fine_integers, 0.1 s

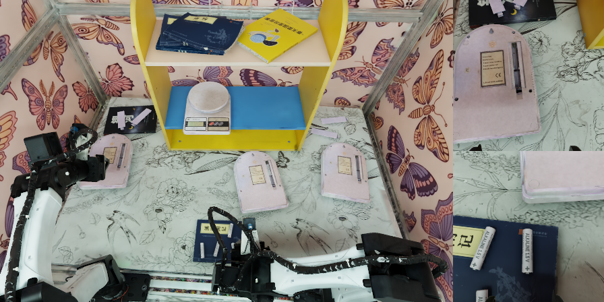R 127 -68 63, 73 10 -68, 13 -99 0, 36. L 290 374 200, 69 0 -72, 0 -100 0, 60. Camera -98 -27 848, 57 4 -82, 6 -100 -1
12673,-6812,6347,-28259,-1842,-12328,3558,29022,37429,19967,29120,27,11726,5980

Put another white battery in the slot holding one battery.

12710,-7150,6462,-28287,-1831,-12504,3650,29031,37415,19983,29134,35,11713,6044
